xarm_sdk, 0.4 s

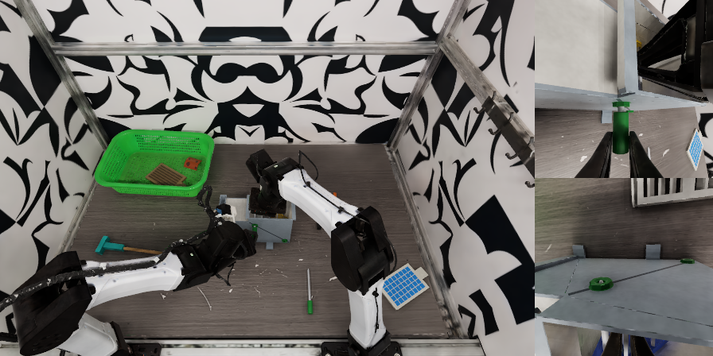R 363 -53 118, 18 18 -97, -4 -98 -19, 6. L 282 -25 116, 65 -48 -59, -4 -79 61, 14. Camera -108 -57 884, 62 -1 -79, -1 -100 1
right.set_servo_cartesian([362.8, -53.0, 118.4, -168.7, -10.0, -4.3])
right.set_gripper_position(53)
left.set_servo_cartesian([282.4, -25.1, 116.1, 134.0, -32.2, 26.3])
left.set_gripper_position(131)

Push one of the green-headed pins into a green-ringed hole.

right.set_servo_cartesian([361.1, -55.3, 126.7, -168.7, -10.0, -4.4])
right.set_gripper_position(159)
left.set_gripper_position(107)
